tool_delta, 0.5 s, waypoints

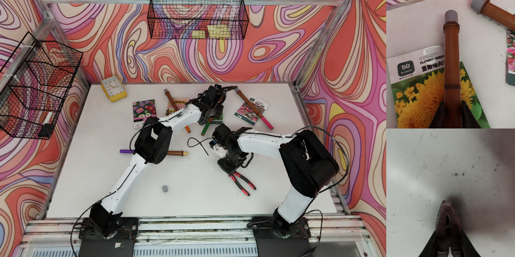R 155 840 373, 0 100 1, 77 -1 64, 25. L 114 821 678, 32 72 61, 91 -6 -41, 19. Camera 854, 1 82 57, 100 -1 0

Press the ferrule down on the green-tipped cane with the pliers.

R499497498501500499475 L506478511511505499481
